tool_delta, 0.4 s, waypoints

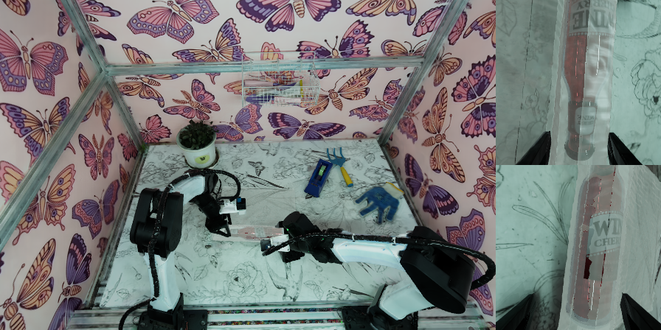R 92 845 364, -44 79 43, -8 -52 85, 79. L -90 845 403, 47 83 -29, 3 -34 -94, 54. Camera 889, -2 77 64, 100 2 0

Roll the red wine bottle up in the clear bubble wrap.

R496515512485499501501 L484519508486495493497
